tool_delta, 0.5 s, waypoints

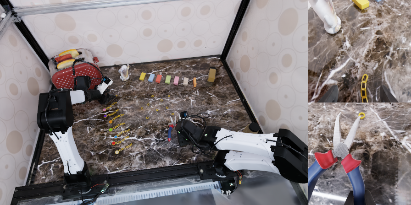R 121 820 375, -22 81 54, 96 8 28, 13. L -275 821 634, 56 62 55, 67 4 -74, 56. Camera 859, -2 82 57, 100 2 0

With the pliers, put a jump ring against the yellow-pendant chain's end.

R540466516518494459487 L500500500500500500499
